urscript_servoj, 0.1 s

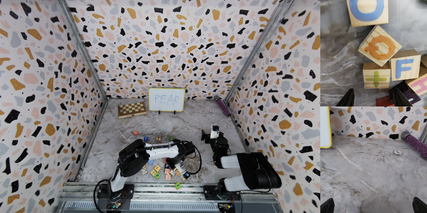R joints 4 86 11 60 4 -3, 356 -296 99, 97 -2 -25, 0 -100 8, 94. L joints -67 115 82 -56 0 77, 150 -37 29, 0 -1 -100, -59 81 -1, 46. Camera -106 64 883, 66 -1 -75, 1 -100 2
servoj([0.0628, 1.4923, 0.1908, 1.0477, 0.0748, -0.0507]) # right
rq_move(0) # right
servoj([-1.1641, 2.0041, 1.4335, -0.9823, -0.0082, 1.3455]) # left
rq_move(130) # left

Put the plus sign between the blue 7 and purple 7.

servoj([-1.1971, 2.0472, 1.4482, -0.9727, -0.0076, 1.3070]) # left
rq_move(129) # left
